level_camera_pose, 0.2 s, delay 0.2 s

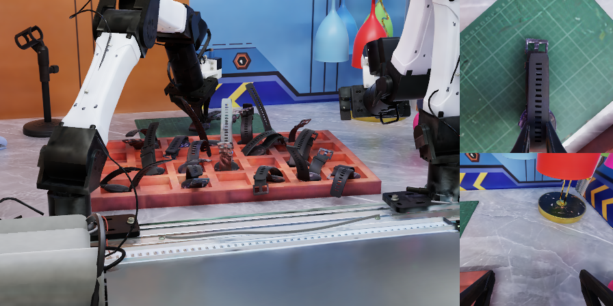R 289 389 1545, -5 40 92, 100 -4 7, 96. L -66 424 1600, 20 90 38, 87 1 -49, 19. Camera 471, 0 30 95, 100 0 0
R572597636495540592600496507096 L484606650520590538587501451019

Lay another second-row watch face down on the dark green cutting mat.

L484607651521589539587501451014
